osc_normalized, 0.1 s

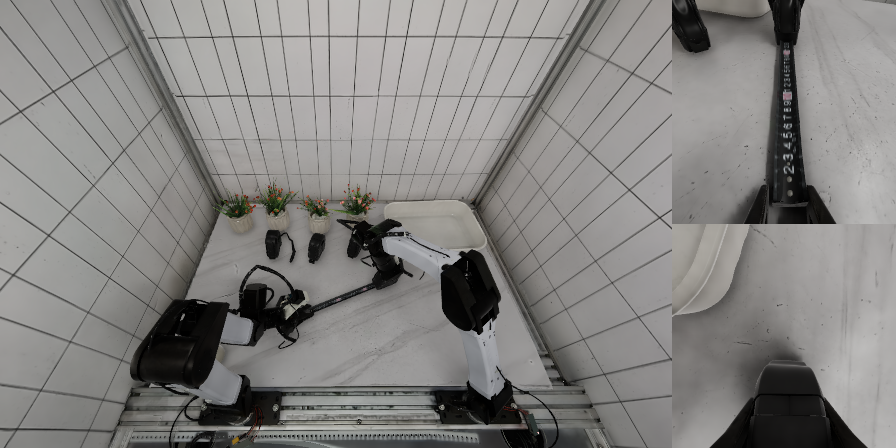R 360 -125 54, 12 -35 -93, -92 -39 3, 43. L 246 147 13, 33 -82 -46, -92 -39 3, 23. Camera -53 61 796, 65 0 -76, 0 -100 0

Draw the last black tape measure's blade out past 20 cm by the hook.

[0.000, 0.000, 0.000, 0.000, 0.000, 0.000, 0.37, 0.000, 0.000, 0.000, 0.000, 0.000, 0.000, 0.80]
